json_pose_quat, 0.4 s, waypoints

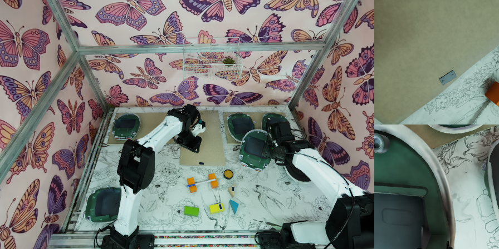R 333 -301 138, 49 -17 -85, -36 -93 -3, 19. L 370 39 106, -1 -31 -95, -60 -76 26, 37. Camera -116 61 883, 63 1 -77, -1 -100 -2
{"right": {"position": [0.333, -0.301, 0.138], "rotation": [0.037, 0.945, -0.182, 0.268], "gripper": 0.019}, "left": {"position": [0.370, 0.039, 0.106], "rotation": [0.152, 0.937, -0.311, 0.048], "gripper": 0.037}}

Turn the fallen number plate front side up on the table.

{"right": {"position": [0.240, -0.325, 0.100], "rotation": [-0.007, 0.960, -0.243, 0.137], "gripper": 0.000}, "left": {"position": [0.364, 0.023, 0.082], "rotation": [0.073, 0.980, -0.186, -0.007], "gripper": 0.038}}
